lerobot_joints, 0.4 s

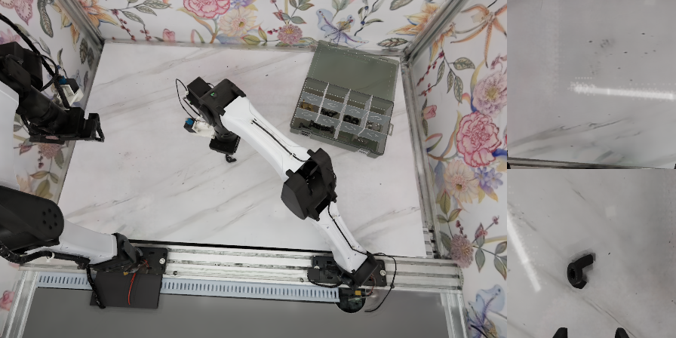R joints 48 140 137 -84 1 -30, 326 47 91, 2 1 -100, 97 -23 2, 30. L joints 19 98 96 -89 0 14, 280 403 198, -1 0 -100, 10 -100 0, 95. Camera 30 -35 792, 31 1 -95, 5 -100 0
{"right_j1.pos": 47.9, "right_j2.pos": 140.4, "right_j3.pos": 136.8, "right_j4.pos": -84.4, "right_j5.pos": 0.8, "right_j6.pos": -29.9, "right_grip.pos": 32, "left_j1.pos": 19.4, "left_j2.pos": 97.8, "left_j3.pos": 96.5, "left_j4.pos": -89.4, "left_j5.pos": -0.1, "left_j6.pos": 13.8, "left_grip.pos": 100}

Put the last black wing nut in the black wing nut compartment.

{"right_j1.pos": 49.1, "right_j2.pos": 141.7, "right_j3.pos": 136.2, "right_j4.pos": -83.6, "right_j5.pos": 0.2, "right_j6.pos": -26.9, "right_grip.pos": 33, "left_j1.pos": 19.4, "left_j2.pos": 97.8, "left_j3.pos": 96.5, "left_j4.pos": -89.4, "left_j5.pos": -0.1, "left_j6.pos": 13.8, "left_grip.pos": 100}
